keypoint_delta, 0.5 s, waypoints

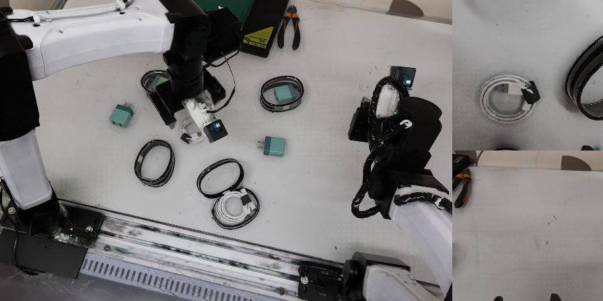R 287 571 371, 14 42 90, 99 0 -15, 28. L -76 599 365, -6 100 -3, -84 -7 -53, 81. Camera 698, 0 90 43, 100 0 0

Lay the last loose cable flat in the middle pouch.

R500500500496500501504500499 L493509514506506507517495508
